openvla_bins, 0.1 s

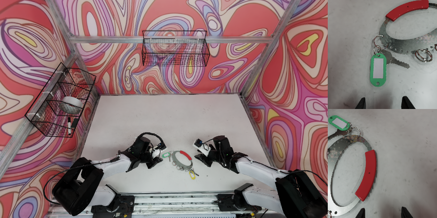R 191 255 866, -59 14 79, 53 -67 52, 37. L -26 272 867, 62 23 75, 45 68 -58, 39. Camera 880, 0 -63 -77

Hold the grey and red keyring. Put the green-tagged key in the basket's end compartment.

126 129 128 127 127 126 96 128 128 128 128 128 128 102
